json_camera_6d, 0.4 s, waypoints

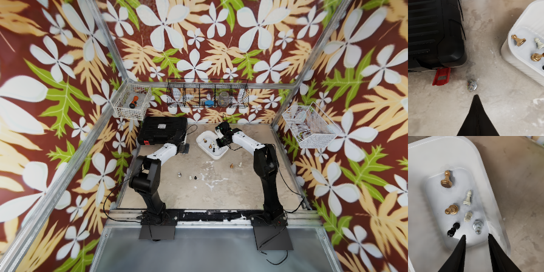R 123 58 1007, -18 28 94, 90 -34 28, 39. L -144 86 962, 7 12 99, 99 14 -9, 0. Camera 895, 1 -63 -78
{"right": {"position": [0.123, 0.058, 1.007], "rotation": [-0.398, -0.897, 0.191, 0.899, -0.340, 0.275], "gripper": 0.039}, "left": {"position": [-0.144, 0.086, 0.962], "rotation": [0.147, -0.983, 0.110, 0.987, 0.138, -0.087], "gripper": 0.000}}

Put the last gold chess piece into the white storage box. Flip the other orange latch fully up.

{"right": {"position": [0.139, 0.062, 0.957], "rotation": [-0.401, -0.896, 0.193, 0.897, -0.340, 0.284], "gripper": 0.046}, "left": {"position": [-0.201, 0.097, 0.963], "rotation": [0.040, -0.998, 0.050, 0.999, 0.039, -0.010], "gripper": 0.000}}
